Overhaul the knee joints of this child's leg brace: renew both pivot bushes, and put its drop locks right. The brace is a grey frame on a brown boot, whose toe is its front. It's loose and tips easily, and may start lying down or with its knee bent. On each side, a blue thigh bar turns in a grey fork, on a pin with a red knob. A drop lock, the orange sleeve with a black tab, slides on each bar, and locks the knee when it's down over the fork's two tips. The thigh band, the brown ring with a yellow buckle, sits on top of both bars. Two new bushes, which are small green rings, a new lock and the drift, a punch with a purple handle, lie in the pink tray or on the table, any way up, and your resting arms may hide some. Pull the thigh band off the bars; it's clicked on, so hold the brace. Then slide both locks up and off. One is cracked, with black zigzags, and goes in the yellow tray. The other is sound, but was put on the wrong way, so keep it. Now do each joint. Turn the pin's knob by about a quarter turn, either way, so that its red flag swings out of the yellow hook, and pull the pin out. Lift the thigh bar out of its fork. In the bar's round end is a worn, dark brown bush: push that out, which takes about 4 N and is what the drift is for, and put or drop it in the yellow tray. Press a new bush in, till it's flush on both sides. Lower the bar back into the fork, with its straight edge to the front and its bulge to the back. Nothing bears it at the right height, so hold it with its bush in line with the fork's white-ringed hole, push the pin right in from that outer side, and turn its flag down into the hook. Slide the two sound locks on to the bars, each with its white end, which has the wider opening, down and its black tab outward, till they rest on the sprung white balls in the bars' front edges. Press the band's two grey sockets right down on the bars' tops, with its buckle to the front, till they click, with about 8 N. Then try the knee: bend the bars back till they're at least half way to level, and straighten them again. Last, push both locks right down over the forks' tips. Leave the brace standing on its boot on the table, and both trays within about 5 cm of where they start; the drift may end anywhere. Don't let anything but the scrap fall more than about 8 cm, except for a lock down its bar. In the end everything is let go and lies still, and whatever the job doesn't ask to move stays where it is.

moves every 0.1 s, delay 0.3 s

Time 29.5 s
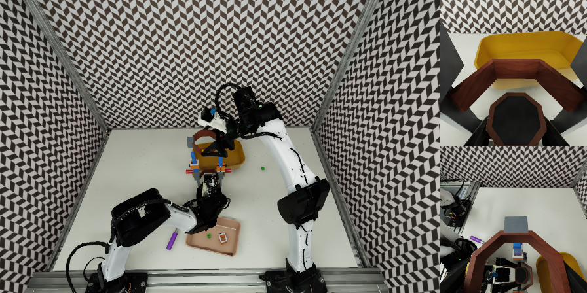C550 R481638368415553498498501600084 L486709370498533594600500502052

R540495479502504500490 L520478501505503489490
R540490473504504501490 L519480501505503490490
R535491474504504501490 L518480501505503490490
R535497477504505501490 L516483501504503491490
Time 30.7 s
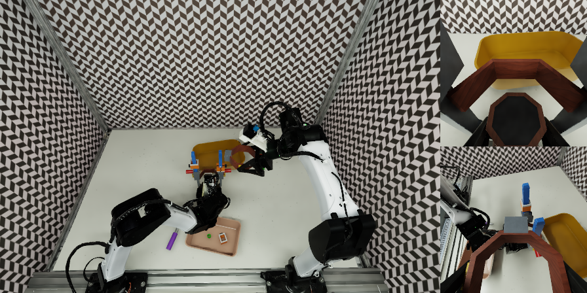C550 R513645357417554513519506598084 L486709370498533594600500502052

R518534502506508500490 L506498500
R517535504507508500490 L506499500
R517537504506509500490 L505499500500501499490
R513524505506507499490 L505499500
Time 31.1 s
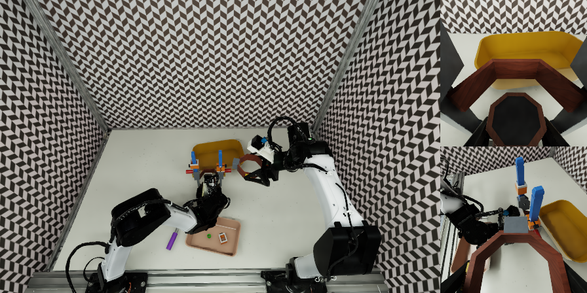C550 R519656356418554519526506596084 L486709370498534594600500502052

R513524505506506499490 L504500500
R515526504507506499490 L503501500499501500490
R518538500505507499490 L503502500
R514528500504506499490 L503502500
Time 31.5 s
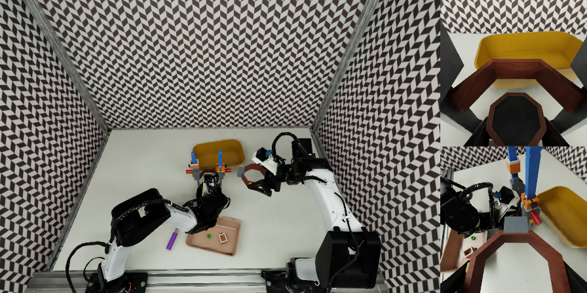C550 R523667355419554525533505594084 L486709370498534594600500502052

R513525501505505499490 L503502500
R515526501506505499490 L503502500
R519536497505506499490 L503502500
R514527497504504499490 L503502500
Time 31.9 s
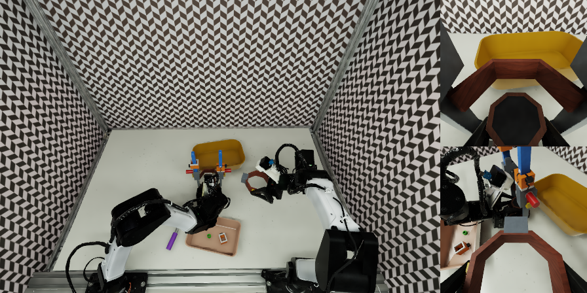C550 R528678354421554530538505592084 L486709370498534594600500502052

R514525497506503499490 L503502500
R516527497507503499490 L503502500
R521538493505504499490 L503502500
R514529495503502499490 L503502500
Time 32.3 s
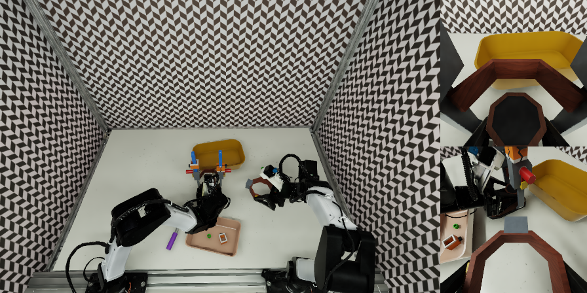C550 R532687353423554535544506590084 L486709370498534594600500502052

R514528495504501499490 L503502500
R515529494505501499490 L503502500
R518535490504502499490 L503502500
R515538490503502499490 L503502500
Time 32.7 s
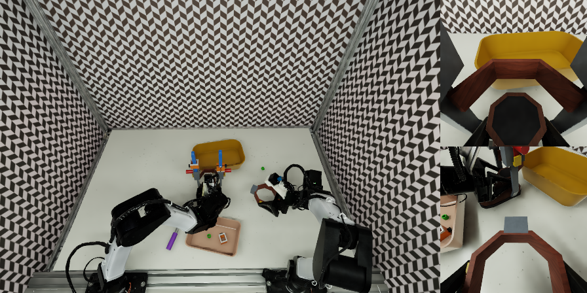C550 R538697352425554539548504587084 L486709370498534594600500502052

R510533493504500499490 L503502500
R507528495504499499490 L503502500
R504524496504499499490 L503502500
R502521497504499499490 L503502500
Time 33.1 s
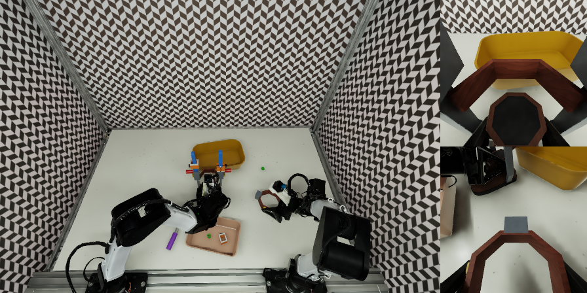C550 R543705350427554541551504586084 L486709370498534594600500503052

R500518496503499500490 L503502500
R500516496 L503502500
R499512496 L503502500
R499511495 L503502500
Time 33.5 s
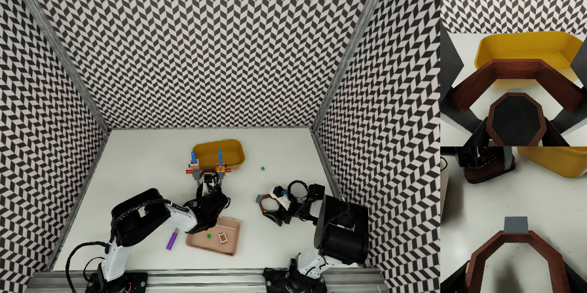C550 R545714349427554542551503586084 L486709370498534594600500503052

R499511495 L503502500
R499512494 L503502500
R498513494 L503502500
R498509494 L503502500
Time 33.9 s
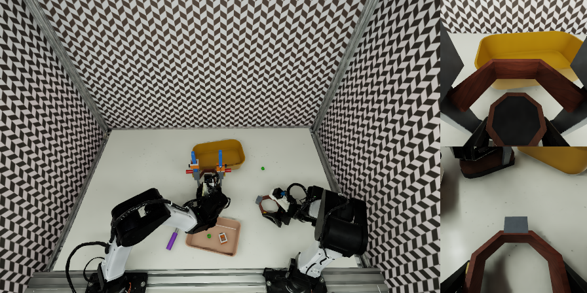C550 R545717350427553543551501586084 L486709370498534594600500503052

R498506493 L503502500
R498504493 L503502500
R498504493 L503502500
R498504492 L503502500
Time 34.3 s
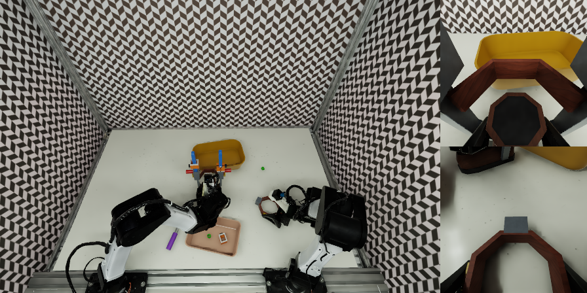C550 R545720350427553543551501586084 L486709370498534594600500503052

R498504492 L503502500
R498503493 L503502500
R499502496 L503502500
R500501498 L503502500
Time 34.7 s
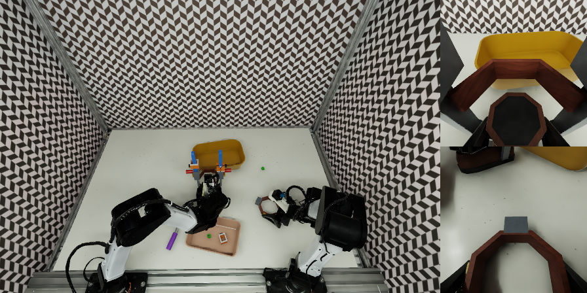C550 R545720350427553543551500586084 L486709370498534594600500503052

R500502498 L503502500
R500502499 L503502500
R500502499 L503502500
R500502499 L503502500
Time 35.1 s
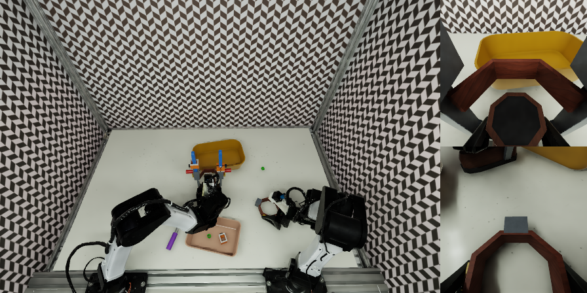C550 R544720349426552543551501586084 L486709370498534594600500503052

R500502499 L503502500
R500502499 L503502500
R500502499 L503502500
R500502499 L503502500
R500502499 L503502500
R500502499 L503502500
L503502500
L503502500
R500501499 L503500500
R500500499 L503498500
R500500499499500499514 L503498500
R500500499499501499510 L503498500
R500500499499501499509 L503498500
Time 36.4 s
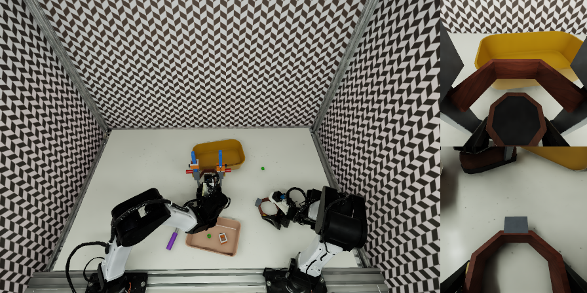C550 R544720349426552543551501586084 L486709370497534594600500503052

L503498499
R501499501 L503498500
R501499501 L503498500
R501487501 L503498499499501500514
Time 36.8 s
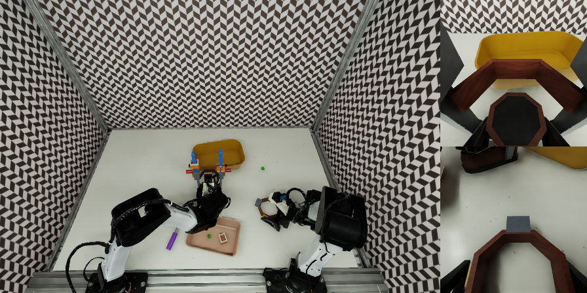C550 R544720348426552543551501586092 L486709370497534594600500503052

R501475501 L503498500499501500512
R500462502501499500500 L503498499499502500511
R498456504501497502500 L508491500502502496500
R491456507500493505500 L509488496502502495500
